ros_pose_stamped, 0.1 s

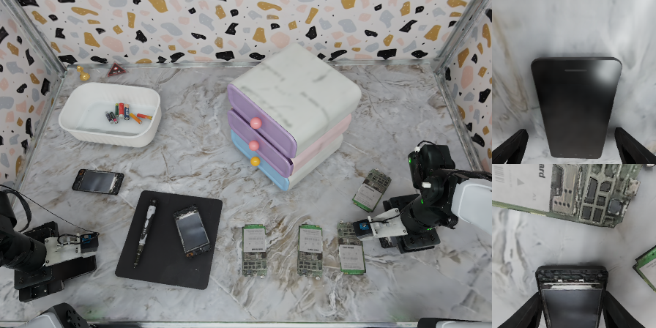R 228 -314 21, 4 0 -100, 98 17 4, 56. L 142 408 15, 3 2 -100, -94 -34 -4, 89. Camera 7 -5 697, 50 3 -87, 3 -100 -2
right_pose: {position: {x: 0.2285, y: -0.3145, z: 0.0213}, orientation: {x: 0.645, y: 0.764, z: 0.012, w: 0.018}}
right_gripper: {position: 0.0564}
left_pose: {position: {x: 0.1424, y: 0.4077, z: 0.0149}, orientation: {x: -0.818, y: 0.574, z: -0.006, w: 0.018}}
left_gripper: {position: 0.0889}

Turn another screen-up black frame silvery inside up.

right_pose: {position: {x: 0.2153, y: -0.3140, z: 0.0166}, orientation: {x: 0.652, y: 0.758, z: 0.005, w: -0.004}}
right_gripper: {position: 0.0158}
left_pose: {position: {x: 0.1359, y: 0.4029, z: 0.0127}, orientation: {x: -0.819, y: 0.574, z: -0.001, w: 0.003}}
left_gripper: {position: 0.0892}
